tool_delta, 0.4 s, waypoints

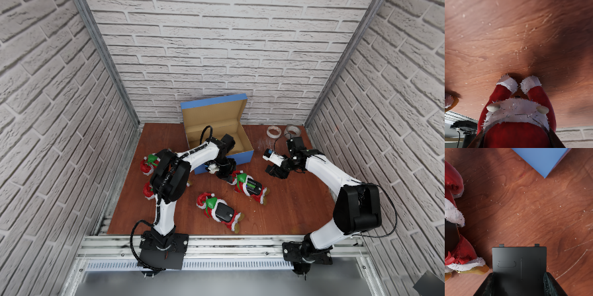R 289 774 459, -35 90 27, 54 -4 84, 46. L 81 794 426, 44 88 -15, 35 -1 94, 48. Camera 886, 3 79 61, 100 -4 0

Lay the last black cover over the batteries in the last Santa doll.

R535414487505505487496 L500500500500500500496
